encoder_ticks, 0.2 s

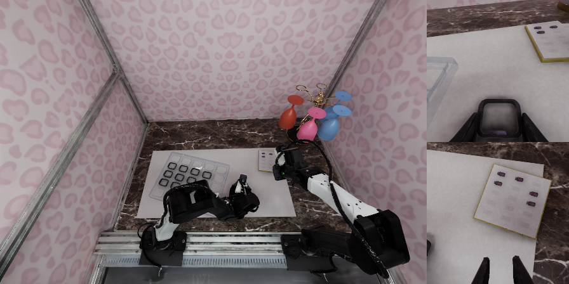R joints 16 72 42 -26 1 4, 307 -218 106, 54 14 -83, 22 -98 -2, 26. L joints -70 118 49 27 -51 -34, 263 -49 26, 88 -17 -44, -19 -98 -1, 48. Camera -117 36 887, 60 6 -79, 4 -100 -5
2231,2863,2529,1753,2059,2093,26,1246,3395,2608,2355,1463,1656,48

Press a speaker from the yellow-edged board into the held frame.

2227,2869,2529,1777,2073,2086,29,1243,3397,2593,2351,1456,1647,44
